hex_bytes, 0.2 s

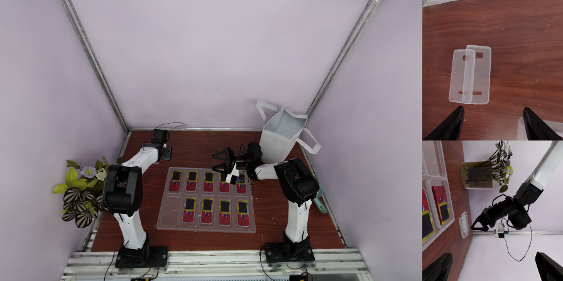R 40 722 476, -99 2 -11, -2 -100 2, 94. L -248 803 586, -18 82 55, 98 19 3, 69. Camera 903, 2 76 65, 100 -3 0

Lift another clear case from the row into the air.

8008008008008008000128706F08CA86680181F43C
